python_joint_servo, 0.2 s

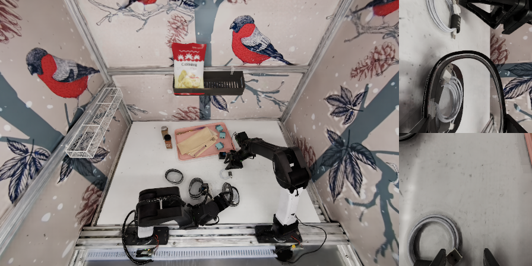R joints 17 113 74 -41 -32 -75, 342 -104 40, -3 56 -83, 100 8 1, 33. L joints -78 107 27 59 -27 -87, 156 -79 59, 61 -72 -34, 4 -39 92, 71. Camera -122 56 887, 65 0 -76, -1 -100 -1
right.servo_j([0.288, 1.975, 1.289, -0.721, -0.562, -1.313])
right.gripper.move(0.033)
left.servo_j([-1.356, 1.874, 0.475, 1.021, -0.471, -1.522])
left.gripper.move(0.071)

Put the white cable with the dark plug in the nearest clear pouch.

right.servo_j([0.295, 2.048, 1.324, -0.769, -0.589, -1.430])
right.gripper.move(0.034)
left.gripper.move(0.066)
